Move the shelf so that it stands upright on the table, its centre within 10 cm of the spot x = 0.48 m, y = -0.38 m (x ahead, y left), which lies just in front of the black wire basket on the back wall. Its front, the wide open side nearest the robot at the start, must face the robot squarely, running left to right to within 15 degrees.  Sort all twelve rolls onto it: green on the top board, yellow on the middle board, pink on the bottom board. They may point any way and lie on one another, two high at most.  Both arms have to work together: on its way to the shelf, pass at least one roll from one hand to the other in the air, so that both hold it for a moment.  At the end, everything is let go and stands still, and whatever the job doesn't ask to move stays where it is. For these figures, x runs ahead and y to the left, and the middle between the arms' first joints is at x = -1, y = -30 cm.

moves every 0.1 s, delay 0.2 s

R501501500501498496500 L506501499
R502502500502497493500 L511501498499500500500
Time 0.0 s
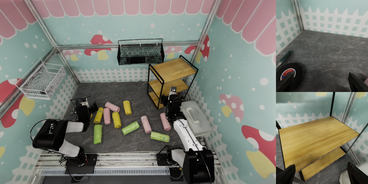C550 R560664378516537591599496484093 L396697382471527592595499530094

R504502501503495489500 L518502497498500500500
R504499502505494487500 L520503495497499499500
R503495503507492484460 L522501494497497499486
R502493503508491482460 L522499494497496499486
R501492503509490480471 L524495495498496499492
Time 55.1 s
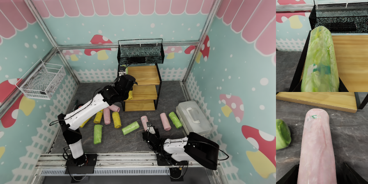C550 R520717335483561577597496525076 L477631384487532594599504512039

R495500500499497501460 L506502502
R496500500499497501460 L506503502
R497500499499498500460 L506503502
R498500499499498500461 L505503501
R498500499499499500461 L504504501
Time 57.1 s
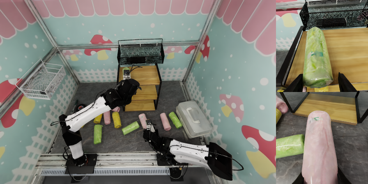C550 R516702333474558577595502530039 L483631376493533594600505506059

R512494508503506497490 L473504480496493501500
R508488513505506501490 L472510477495493501500
R507485519508507503490 L472517472494494502510
R506483522510507504490 L471520470493494503510
R504483525512506504490 L469523469493493503506
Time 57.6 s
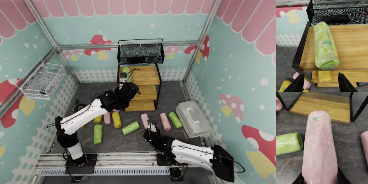C550 R520702333481561577596497526039 L479632369489537592599505509061

R504486527512506504490 L467524469493493502500
R503490521510505503490 L472516477496494502500
R502491521510504503490 L472516478496494502500
R502489522511504503490 L472518477496494501500
R503489521511504504490 L474517478496494502500
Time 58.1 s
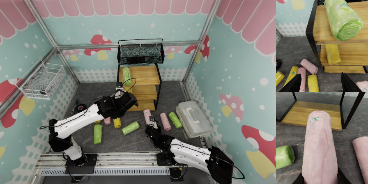C550 R522700340486555583598497519039 L470643358484546587599510513068

R502489522511504504490 L473519477496495502500
R501488522512504504490 L473521476496495501500
R501488521511504504490 L473521477496495502500
R500487520511503504490 L473522476495495501500
R501485521512504505490 L473524476495495501500
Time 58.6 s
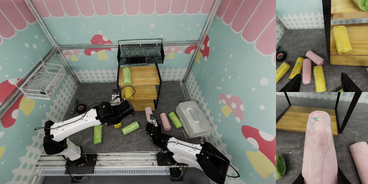C550 R524701346491550586599496513039 L463652350479550584598514516068

R501486520511504504490 L473524476495496501500
R502487518511504504490 L473524476495496501500
R502485517511504504490 L473525475495496501500
R503485515511504504490 L474524477495496502500
R504485514510504503490 L473525476495496502500
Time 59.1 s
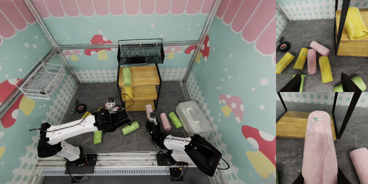C550 R525702351494544589600496509039 L456662342476556580597516518068

R504485513510504503490 L472526476496496502500
R504486512509503502490 L473524478496496502500
R504487509508503502490 L473524477496496502500
R504487506506502502490 L473525477496496502500
R503488504506502502490 L474523479496496503500
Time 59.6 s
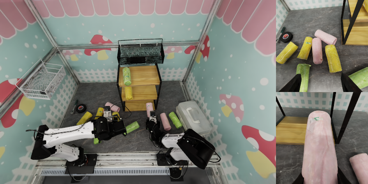C550 R525701355496539592600496506039 L448675333473561575596518520068

R504490503505502502490 L473523478497496503500
R503490503505502502490 L472524477497496502500
R503491503504502502490 L475520480497497503500
R503492503504501501490 L474521480497496502500
R502494502 L474522478498496502500
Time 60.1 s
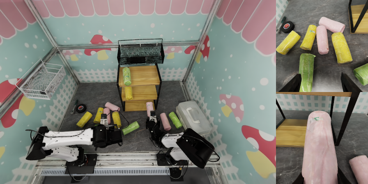C550 R525699356497536593600497505039 L440686324471564571596521520068

R501496501 L477517482498497503500
R500498500 L477516482499496502500
L478514484499496502500
L478513485499496503500
L480511487500497503500
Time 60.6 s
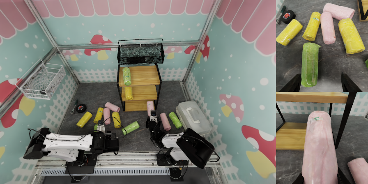C550 R526698356497534594600497504039 L436694318471566569596521520068

L482508489500497503500
L481508489500497503500
L483506491501497503500
L485504493501497503500
L485502494501497503500
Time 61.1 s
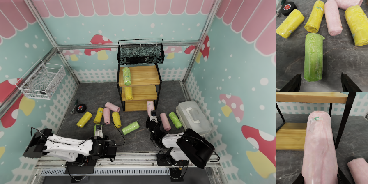C550 R526698356497534594600497504039 L431701312470567567595522521068

L486502494501498504500
L485502494501498504500
L485502495501498505500
L486500497502498505500
L487498499502498505500
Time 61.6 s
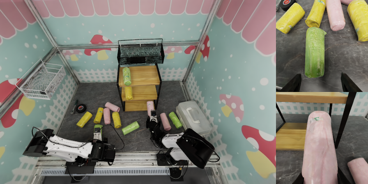C550 R526698356497534594600497504039 L430703310470568567596520521068

L488497500502498506500
L488496501502499506500
L488496501502499506500
L488496501502499506500
L488495501501499506500
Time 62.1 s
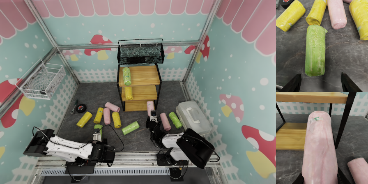C550 R526698356497534594600497504039 L430704309471569567596519522068

L490495501501500506500
L492496501501500505500
L495497501501500503500
L497498501
hold
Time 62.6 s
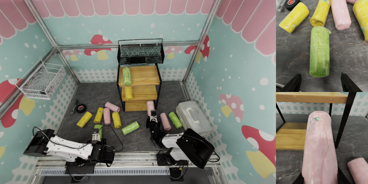C550 R526698356497534594600497504039 L427703309467567567594523523068

hold
hold
hold
R499506514 L498512503
R499511528 L496523506
R496514540 L495533509
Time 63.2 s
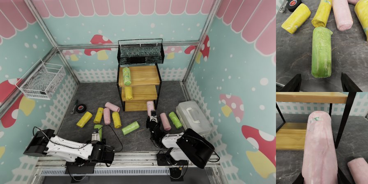C550 R527698357498534594600497503039 L426703309466566567594525524068

R488500535503496504490 L502526508500501497500
R482491539507495506490 L506523508500502495500
R483492541508495506490 L509522508500502495500
R486501543506496504490 L506523509501501496500
R487505542505496503490 L506520508501501496500
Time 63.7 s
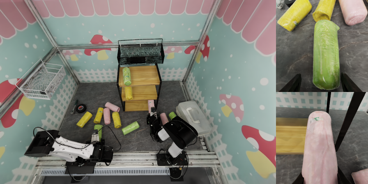C550 R528706369501538592600496501039 L421713311464565567593527524068

R487503542505495503490 L508516508501502495500
R487500537505495503490 L509510506501502495500
R489499529505496502490 L509505505501502496500
R490497517504496501490 L509502504501501496500
R491497510503497501490 L507501503
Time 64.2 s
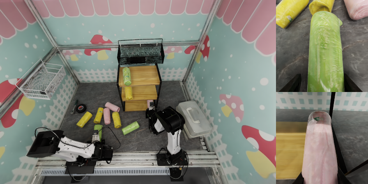C550 R527711383500537593600497502039 L421718313465566567594527523068

R493496506503497501490 L506501503501500498460
R494496506503498501490 L506501503501500498460
R494496506503498501490 L505501503501500498460
R495497506503498501490 L504501502500500498460
R495497505 L504500501500501498460
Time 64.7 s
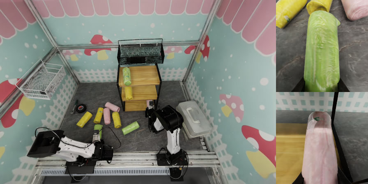C550 R526711384498537593600497503039 L421719314466566567594526523042

R497497503 L503500500500501499460
R498498502501499500520
R499499501500500500520
R500500500500500500519
R501503499
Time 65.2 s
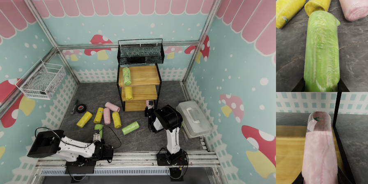C550 R524710386496534594600498505057 L422719314467566567594525523042

R502504498
R501505497
R501505497
R502502491 L501492498
R502499485 L502485497
R502494473 L504471494
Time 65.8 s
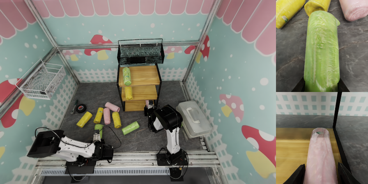C550 R525709386496533594600499505059 L422719314467566568594524523042

R502484467 L503461491
R501477463 L499455489499498504490
R503482474 L492466491499497506490
R501490481499497498500 L490474497499497507490
R498496484498491495500 L492479501499498506490
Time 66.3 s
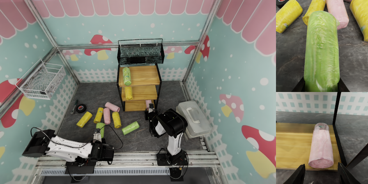C550 R525705374494533594600497508059 L429706312473567569596518520042

R493497481497485493500 L501476504498500503490
R487496480497479492500 L508472507498501502490
R485496482497477491521 L512467510499503502490
R484498481497475490521 L515465512500504503490
R483501480496475489512 L517462513501506503490
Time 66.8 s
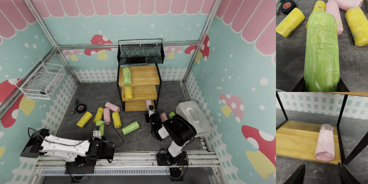C550 R523702369482535592597492522068 L432697313473568568596517521042

R483503478496474489500 L518461515502506502490
R486505482496479491500 L512470512502505504490
R487507482496480491500 L513471513502505504490
R486508481495479491500 L515470513502505504490
R488504483496482492500 L516471513503505503490
